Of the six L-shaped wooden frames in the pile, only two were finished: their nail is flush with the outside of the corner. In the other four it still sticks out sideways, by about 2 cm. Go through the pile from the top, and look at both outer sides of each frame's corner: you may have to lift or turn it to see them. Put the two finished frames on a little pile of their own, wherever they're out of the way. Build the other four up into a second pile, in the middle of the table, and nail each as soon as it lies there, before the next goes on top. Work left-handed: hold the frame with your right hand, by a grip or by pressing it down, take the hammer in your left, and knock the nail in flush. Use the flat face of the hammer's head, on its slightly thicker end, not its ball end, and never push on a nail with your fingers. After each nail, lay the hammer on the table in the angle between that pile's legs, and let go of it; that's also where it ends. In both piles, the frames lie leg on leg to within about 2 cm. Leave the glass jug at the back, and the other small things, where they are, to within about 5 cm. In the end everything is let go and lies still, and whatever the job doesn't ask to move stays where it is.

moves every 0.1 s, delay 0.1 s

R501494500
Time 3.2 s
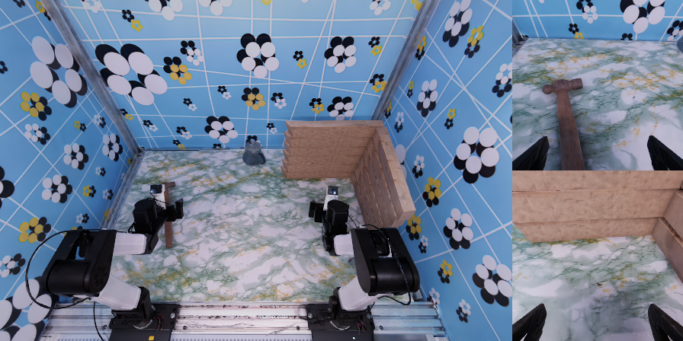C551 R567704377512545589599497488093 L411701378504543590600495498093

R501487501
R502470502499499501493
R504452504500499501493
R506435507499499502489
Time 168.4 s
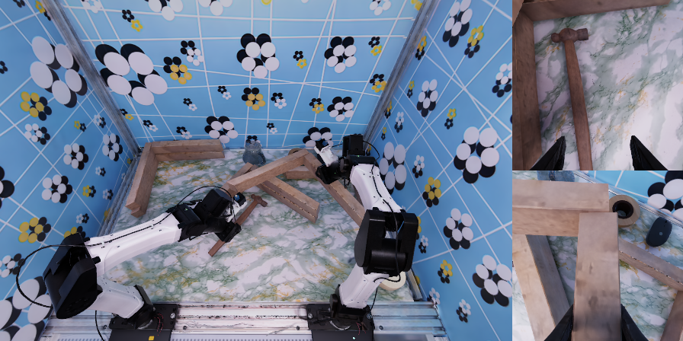C551 R558678393472578556587495549035 L478690346540584538570500428061

R451484500503487503490
R459484501503489503490
R459484504503489503490
R459488507502489503490
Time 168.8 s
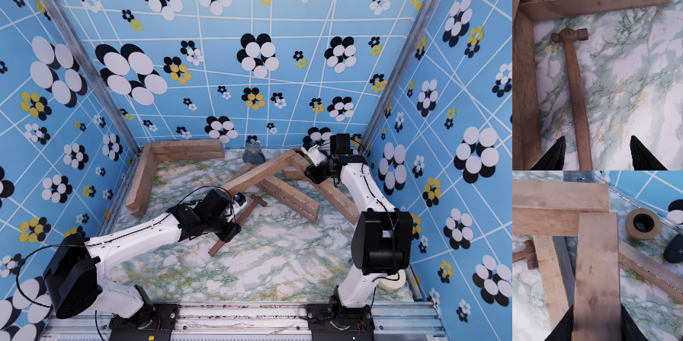C551 R547676393466577554581495558035 L478690346540584538569500428061

R453491509501487503490
R447493509501486503490
R445492508500485503490
R447491507500486503490
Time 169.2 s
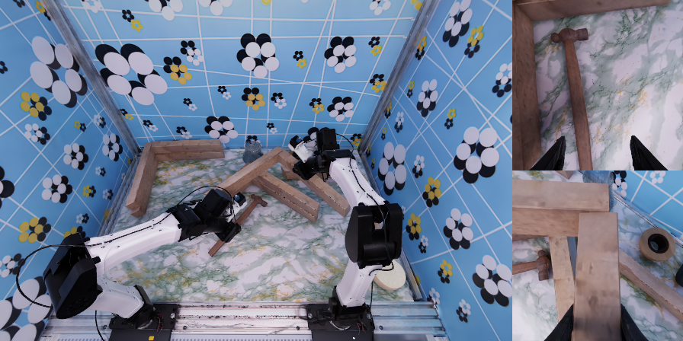C551 R535675397461576551575494566035 L478690346540584538569500428061

R463490504500490503490
R464494503500490503490
R465497502500490503490
R462499505500490503490
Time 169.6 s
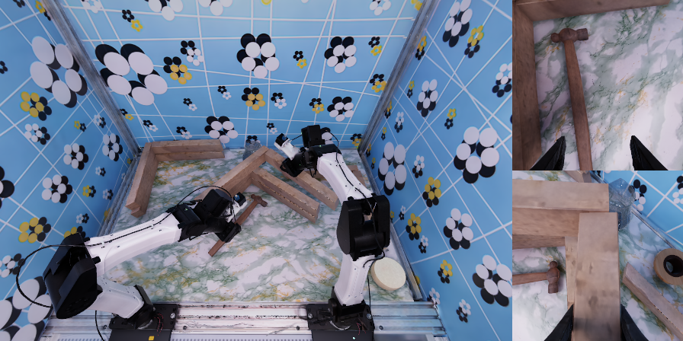C551 R524676401456576548568494573035 L478690346540584538569500428061

R467498502500491503490
R472498500500492503490
R477498500501493503490
R480498501501494504490
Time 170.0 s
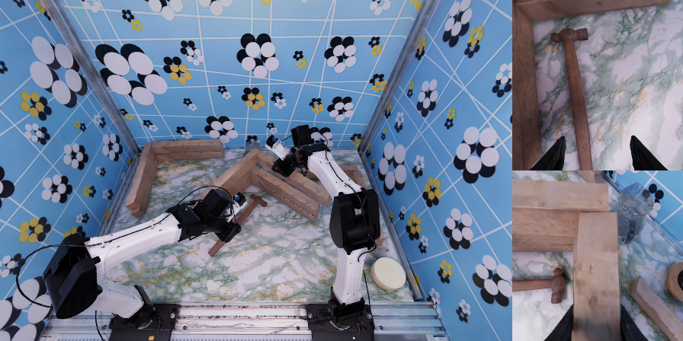C551 R517679402454577544564494577035 L478690346540584538569500428061

R479498501501494504490
R480496502502494504490
R481494501503494504490
R483493501504495505490
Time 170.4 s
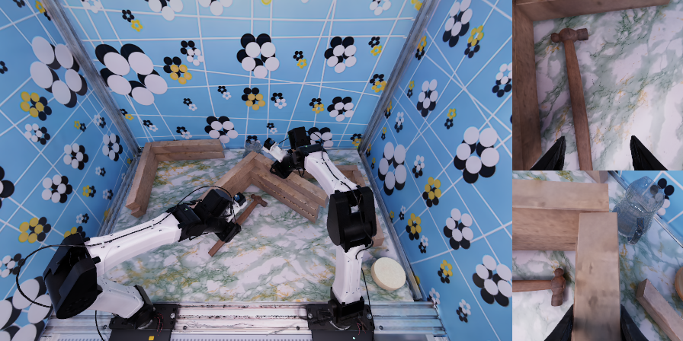C551 R515683403454578541562495578035 L478690346540584538569500428061

R485494501504496505490
R486497500503496505490
R487500497501496504490
R487501494499496504490
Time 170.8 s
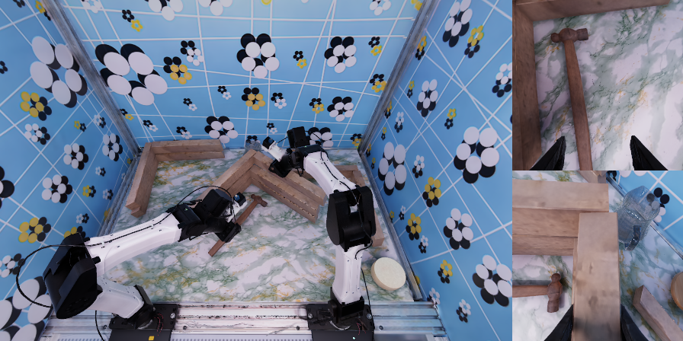C551 R514682405453576544562493578035 L478690346540584538569500428061

R488501493499496503490
R488501493499496503490
R488501493499496503490
R488501493499496503490
R489500494499496503490
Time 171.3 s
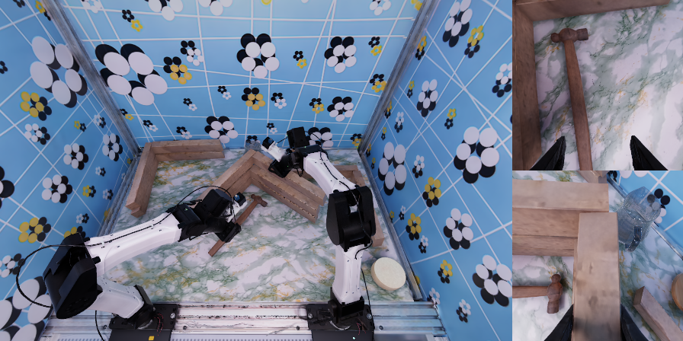C551 R513682404452576544561493579035 L478690346540584538569500428061

R493499496499497503490
R497498498
hold
hold
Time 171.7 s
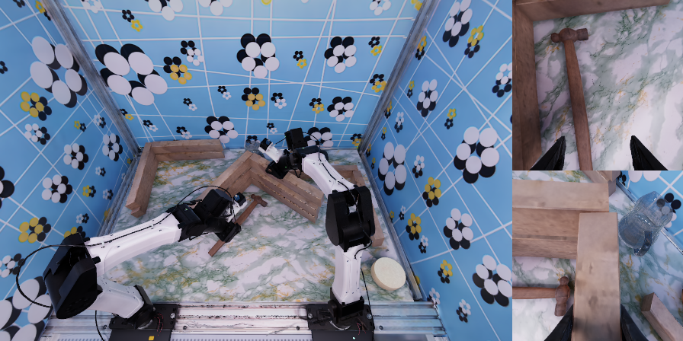C551 R510682403448575541558495581035 L478690346540584538569500428061

R502500501
R502500501
R502503500 L500504504
R502505499 L501507509500498500500
R502509498500502500490 L503515520501495500500
R502509498 L504521529501493500500
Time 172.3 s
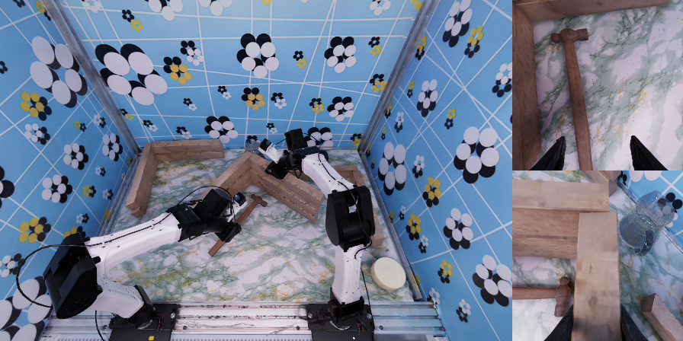C551 R510684403448575541558496581035 L478691346540583538570500428061

R502505500 L503520528501493500500
R501499502 L504514528502493499500
R502499502 L505507527504494497500
R502500501 L506506527504494497500
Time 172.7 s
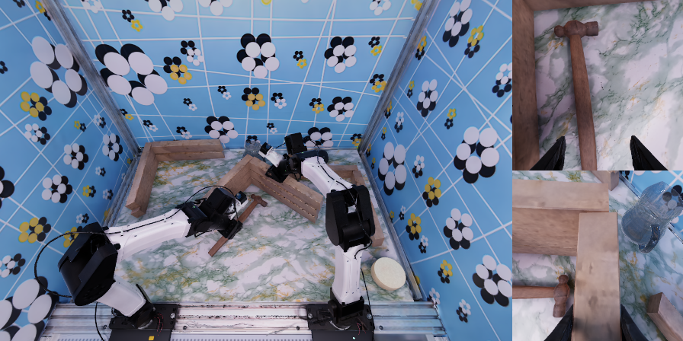C551 R511687402448575541558496581035 L478698352536585538573500432061

R502500500 L505505525504494498500
R502501499 L505503522503494498500
R503501499 L505500520503495498500
R503502499 L504500519503495498500
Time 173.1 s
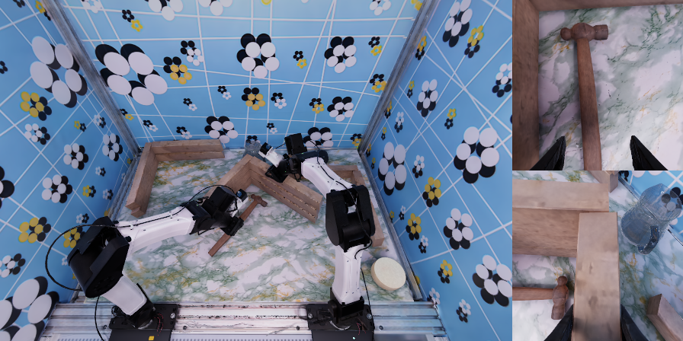C551 R510687403448574542558495581035 L478701356536584540575500434061

R503503499 L504501518503495499500
R503504499 L503503518503495499500
R503505499 L503503518503496499500
R503505499 L502501516503496499500
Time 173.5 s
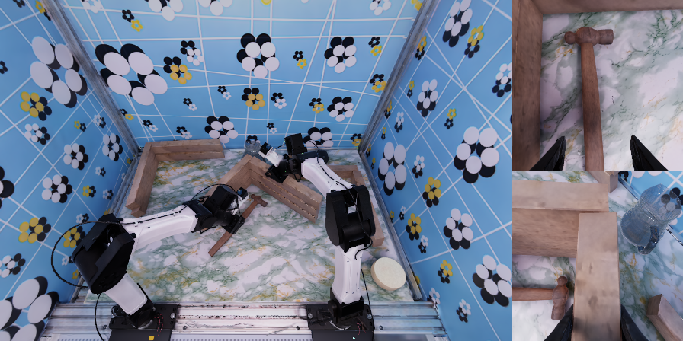C551 R510687403447574542558495581035 L479702358535584541577500436061

R503505499 L503499514503497499500
R503505499 L503497512502497499500
R503505499 L503497511502497499500
R503505499 L502498510502497499500
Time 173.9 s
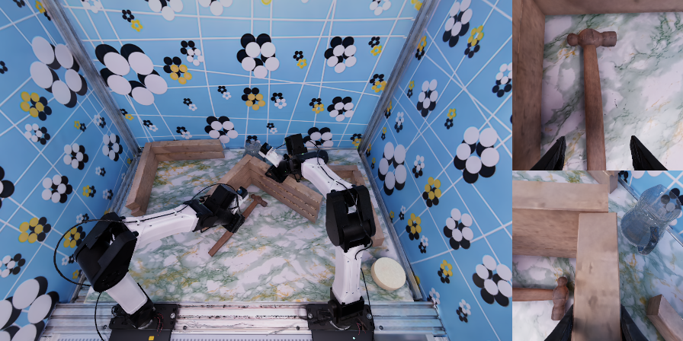C551 R510687402447574542558495581035 L479703360535584542577500436061

R503505499 L501500509502497499500
R503505499 L501500508
R503505499 L501499506
R503505499499502498490 L501498504
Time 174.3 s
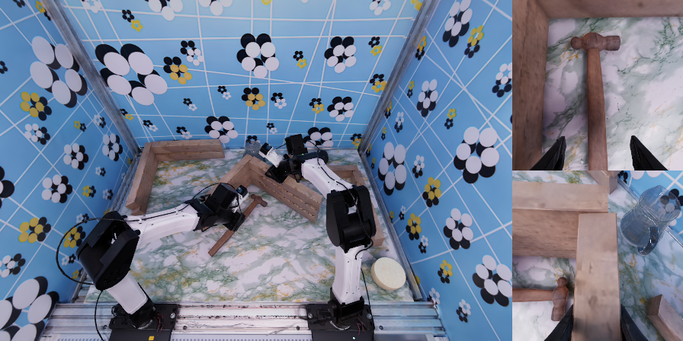C551 R510687402447573543559495581035 L479703361535583544578500438061

R503505499498502498490 L501498502
R503505499498501498490
R503505499498501498490
R503505499498501498490
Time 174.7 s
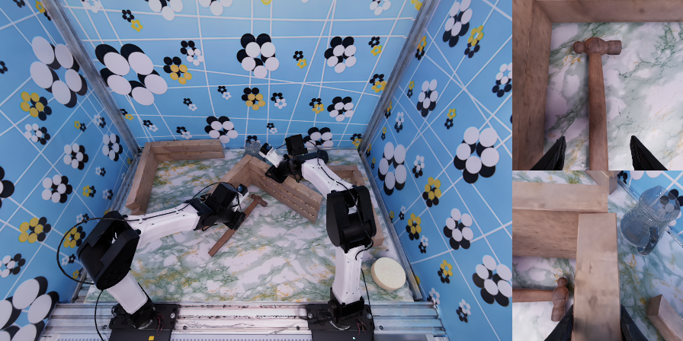C551 R510687402447573543559495581035 L480702362535582545579500438061

R503505499498501498490
R502505499498501498490 L503508504
R502504499 L506516509
R502504499 L510525514
R502504499 L511526516
R502504499 L511519514
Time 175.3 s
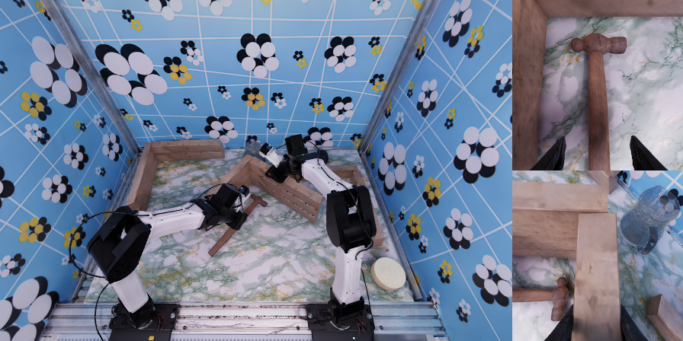C551 R510687402447573543559495581035 L481709365534583544579500439061

R502504499 L510512513501501499493
R502504500 L510508511502501499493
R502504500 L509508510
R502504500 L507510507
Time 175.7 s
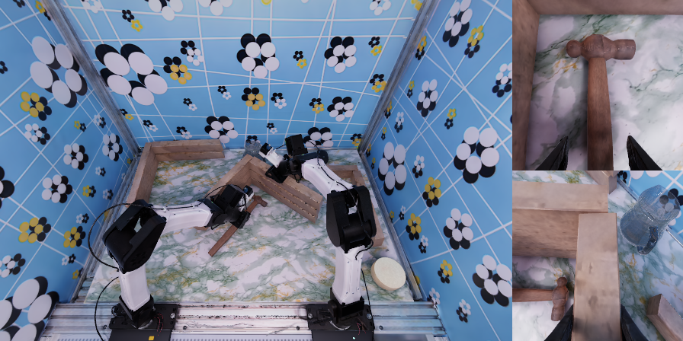C551 R510687402447573543559495581035 L484714369534583544579500439054

R502504500 L504508504
R502504500 L504506504
R502504500 L504505504
R502504500 L504506505
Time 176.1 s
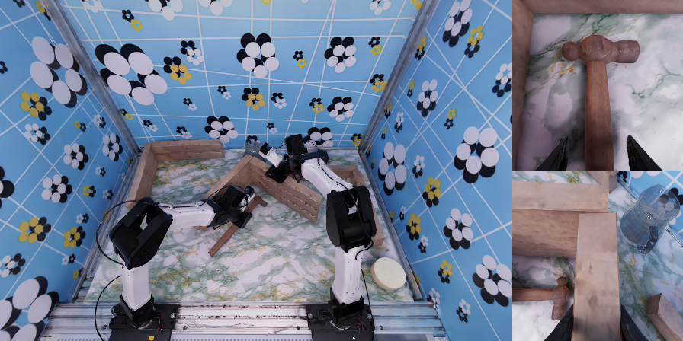C551 R510687402448574543559495581035 L485716370534583544579500439054

R502504500 L504507504
R501504500 L503506503
R501504500 L502504502
R501504500 L501502500
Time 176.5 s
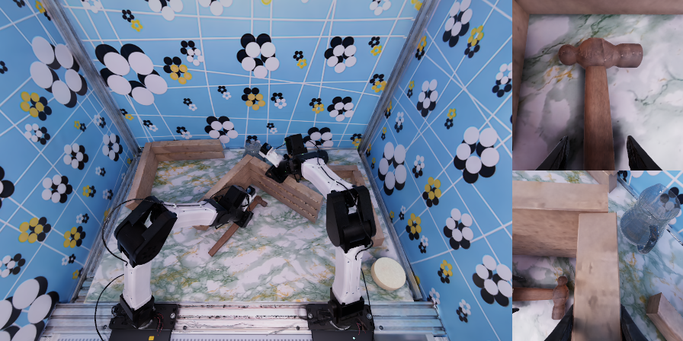C551 R510687402448574542559495581035 L486718372534583545579500439054

R501504500
R501504500
R501504500
R501504500
R501504500
R501504500
R501504500
R501504500
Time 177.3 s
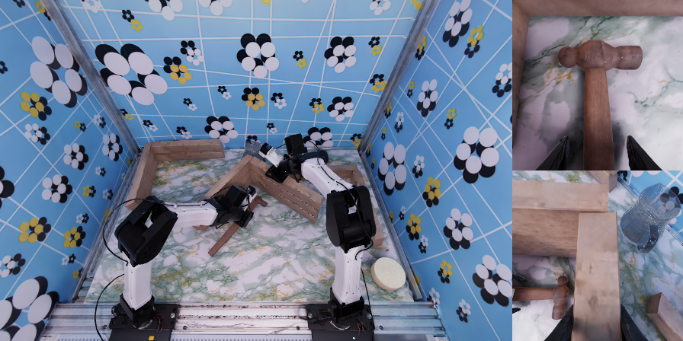C551 R511687402448574542559495581035 L487718372534582545579500439054

R501504500
R501504500
R501503500
R501503500 L499501499499500500460
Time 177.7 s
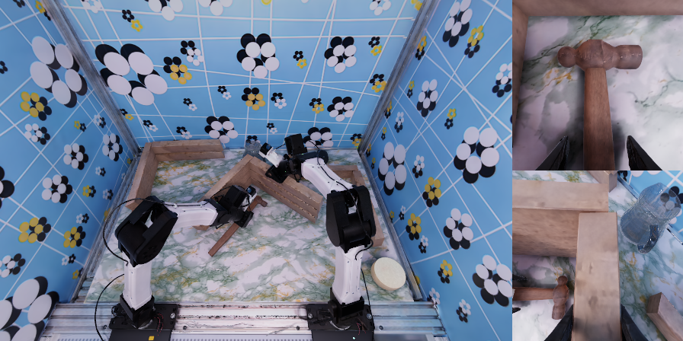C551 R511687402448574542559495581035 L487718372534583545579501439054

R501503500 L500501499499500500460
R501503500 L500501499499500500466
R501503500 L499501499499500500475
R501503500 L499501499499500500475
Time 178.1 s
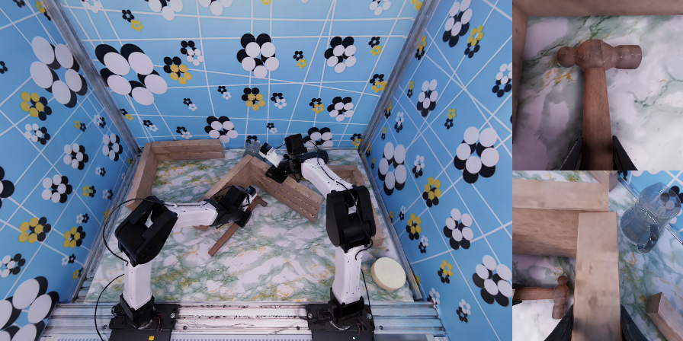C551 R511687402448574542559495581035 L487718372534583545579500439026

R501503500 L499501499499500500475
R501503500 L499491499
R501503500 L499482498
R501503500 L496463495
R501503500 L493445492
R500503500 L490429488
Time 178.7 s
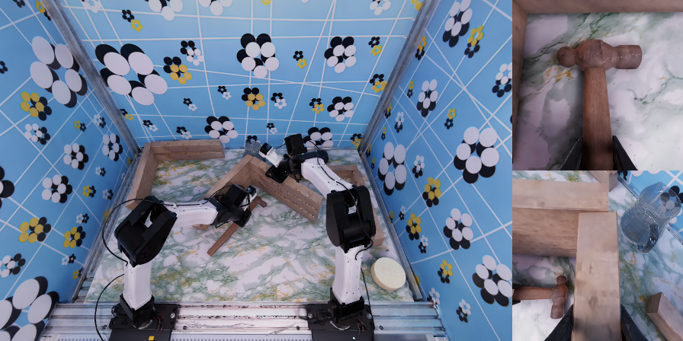C551 R511687402448574542559495581035 L485717371532585542579501439026

R500503500 L493416490505500496490
R501503500 L500425499508500493490
R501503501 L502424501508500493490
R501503500 L500425498507500494490
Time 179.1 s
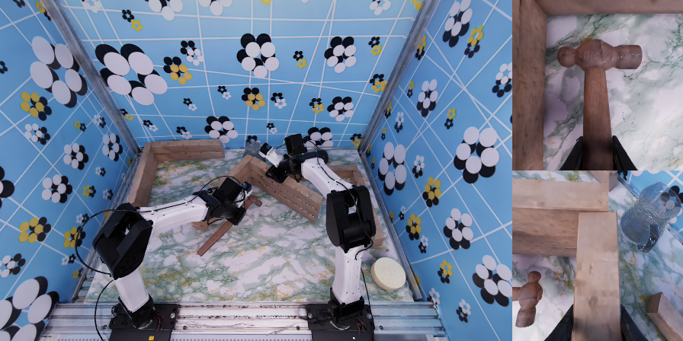C551 R511687402448574542559495581035 L481704365530587539579501438026

R500503500 L498419496506500495490
R500503500 L500429498507500494490
R500503500 L501424499508500493490
R501503501 L501433498507500494490
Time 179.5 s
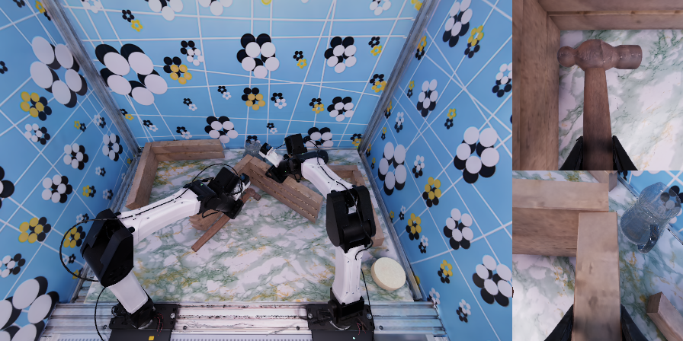C551 R511687402448574542559495581035 L480690364530587539579501439026

R501503500 L500436497507500494490
R501503500 L501446499507500493490
R500503500 L502455500508500493490
R500503500 L504463501508500493490
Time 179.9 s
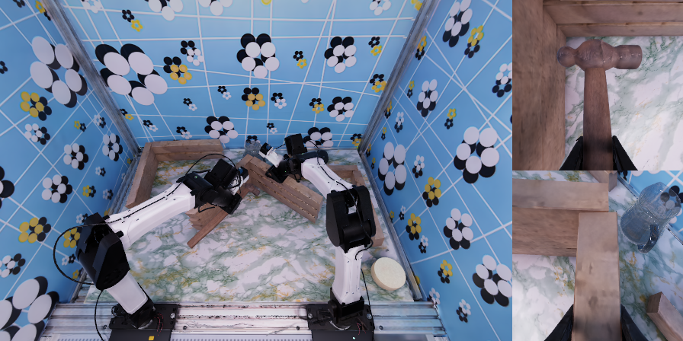C551 R511687402448574542559495581035 L479681363529588538579501439026

R500503500 L505465503508500493490
R501503501 L506464505509500492490
R501503500 L507463506509500492490
R501503501 L507465506509500492490
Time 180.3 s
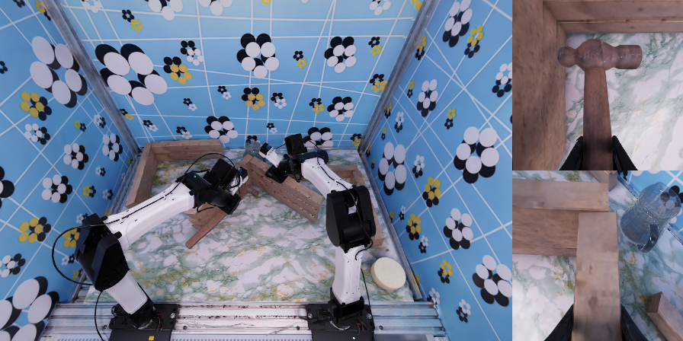C551 R511687402448575542559495581035 L478680362529588538579501439026

R500503500 L506473505507499494490
R500503500 L504487504504499496490
R500503500 L503499504
R501503501 L502504503
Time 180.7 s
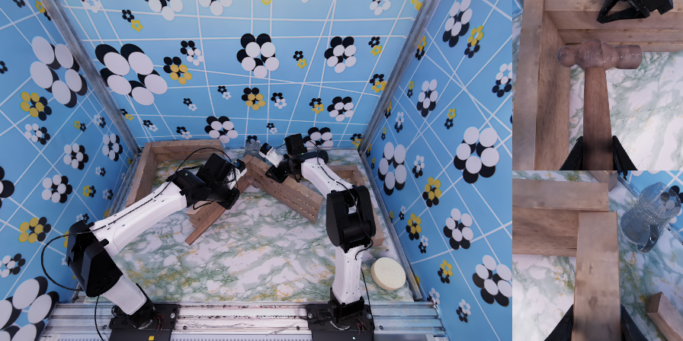C551 R511687402448575542559495581034 L479671363534583544579500439026

R501503500 L502504502
R501503500 L501505502
R500503500 L501505501
R500503500 L500505501
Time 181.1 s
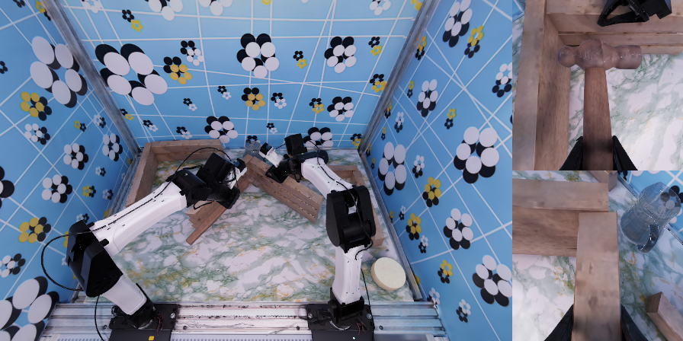C551 R511687402448575542559495581034 L479671364535582545579500439026

R500503500 L500506500
R501503500 L500506500
R501503501 L499506500
R500503500 L499506500
R500503500 L499504499
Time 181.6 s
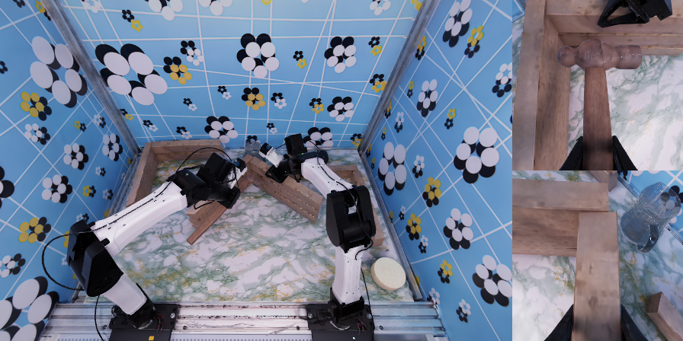C551 R511687402448575542559495581034 L480671364535582545579500439026

R500503500 L499503499
R501503501 L499503499
R501503500 L499503499
R501503500 L499502499
R500503500
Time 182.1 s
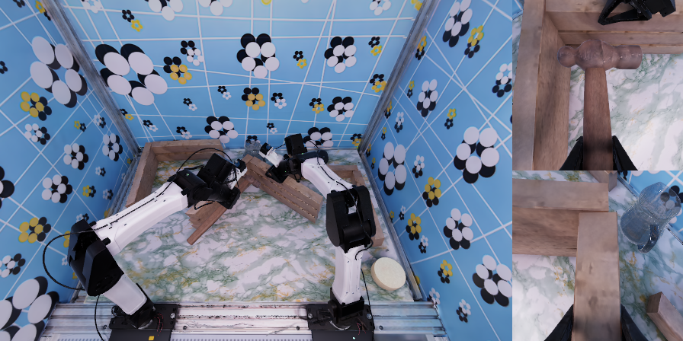C551 R511687402448575542559495581034 L479672364534583545580500439026

R500503500
R500503500
R501503500 L497496502
R501503500 L495492505
R501503501 L487487515500499501490
R500503500 L481481523
R500503500 L474479532500499502490
R500503500 L472480533500499502490
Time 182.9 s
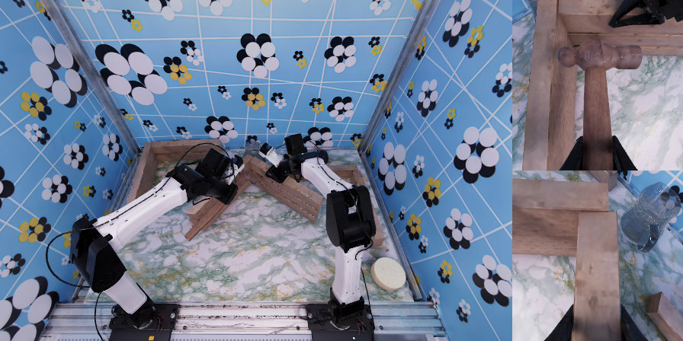C551 R511687402448575542559495581034 L476670369532583545581501442026

R501503500 L476486527
R500503500 L478492525498502503490
R500503500 L479494527498502503490
R500503500 L480494528498502502490
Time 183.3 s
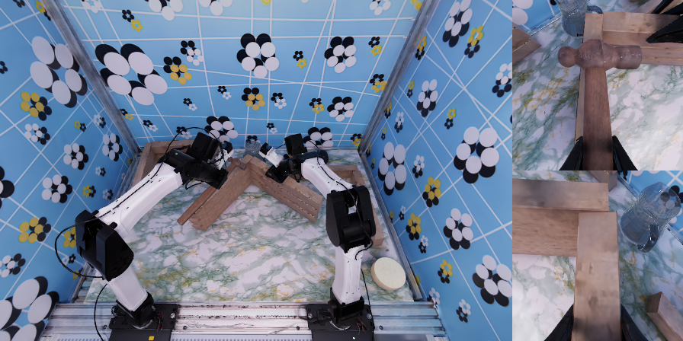C551 R511687402448575542559495581034 L467667381527584548584504446026

R501503500 L480493531
R501503501 L480493532499502501490
R501503500 L483492530499502501490
R500503500 L484498530
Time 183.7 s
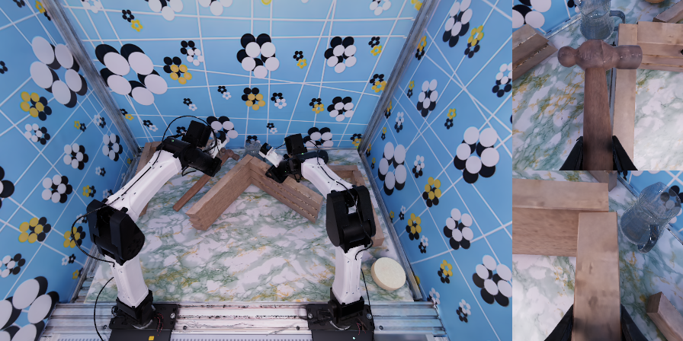C551 R511687402448575542559495581034 L460667393524584548585505448026

R500503500 L485503529498502501490
R500503500 L487505525498502501490
R501503500 L489513523498502501490
R500503500 L491518519498502500490
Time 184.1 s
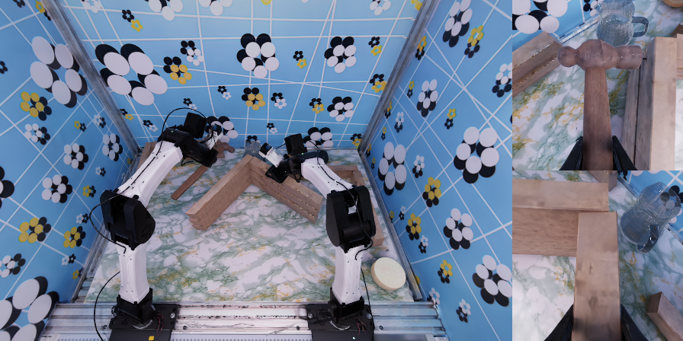C551 R511687402448575542559495581034 L455670405521585548586507449026

R500503500 L492518517
R500503500 L496508513
R501503500 L499504512502502498490
R501503501 L501501510503502497490
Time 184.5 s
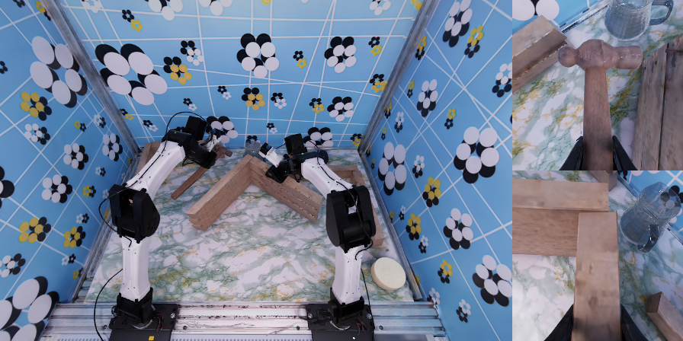C551 R511687402448575542559495581034 L451679409519588544586507449026

R501503501 L502503510503503497490
R500503500 L500508508502502498490
R500503500 L499511506
R500503500 L498510504
